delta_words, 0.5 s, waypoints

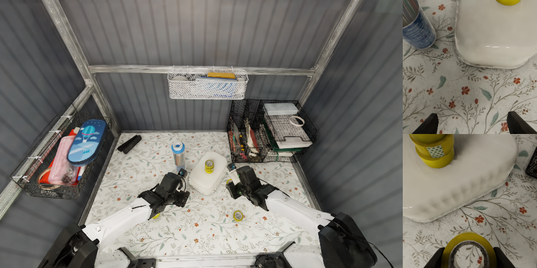R 163 777 371, -30 78 55, 87 -2 49, 47. L -83 778 336, 30 79 53, 88 0 -48, 71. Camera 871, 1 74 67, 100 -2 0

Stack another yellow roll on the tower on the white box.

R left 64 up 50 away 51 ccw 4 tipleft 1 close 45 L left 104 down 29 near 81 tipaway 2 ccw 11 tipright 1 open 1
